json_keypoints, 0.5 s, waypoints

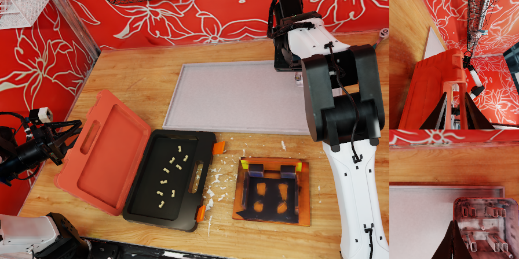R 558 -181 63, 47 1 -88, -2 -100 -2, 2. L 250 310 195, 70 -70 -13, -1 -19 98, 32. Camera -92 -191 705, 53 32 -79, 19 -95 -26
{"right": {"points": [501.4, -182.1, 169.1, 558.5, -170.0, 63.7, 557.9, -192.1, 63.2]}, "left": {"points": [166.7, 394.1, 210.4, 250.0, 304.5, 220.1, 250.6, 314.5, 169.3]}}

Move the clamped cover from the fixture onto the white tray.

{"right": {"points": [504.3, -182.9, 168.4, 561.0, -174.8, 62.5, 560.5, -194.8, 62.6]}, "left": {"points": [166.6, 394.2, 211.1, 249.4, 304.1, 220.4, 249.9, 314.1, 169.8]}}
